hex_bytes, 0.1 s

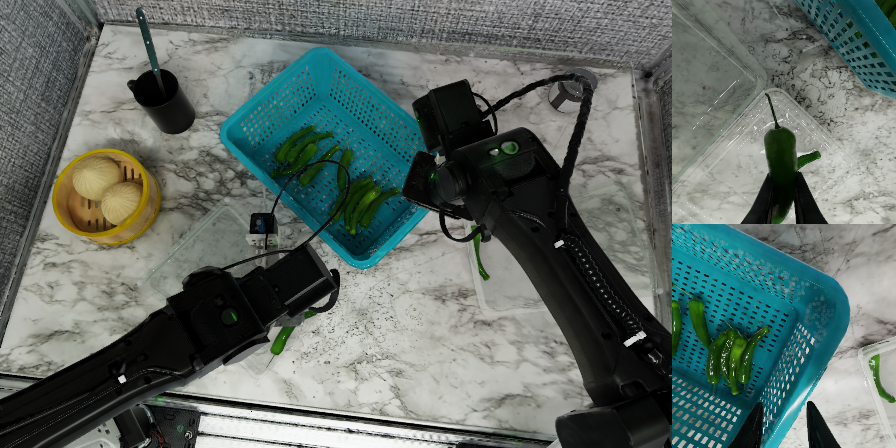R 140 617 235, -4 96 27, 94 13 -32, 30. L -93 649 89, 3 95 30, 100 -4 1, 14. Camera 756, 0 96 29, 100 0 0

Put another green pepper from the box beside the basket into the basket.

7CF96D7F985C81476CAF787E7AE76680B81687CE21
